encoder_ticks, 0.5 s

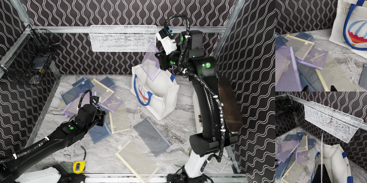R joints 14 101 137 -62 -20 -13, 413 -143 467, 74 54 -40, 61 -79 6, 2. L joints -36 66 40 -9 -15 -13, 312 136 165, 79 -23 -57, -27 -96 2, 39. Camera -129 -55 885, 63 0 -78, 0 -100 0
2210,3194,3608,1346,1820,1896,2,1640,2802,2501,1941,1874,1898,39

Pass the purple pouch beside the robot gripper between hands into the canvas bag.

2192,3206,3603,1403,1831,1868,0,1850,2870,2578,1820,2012,1921,39
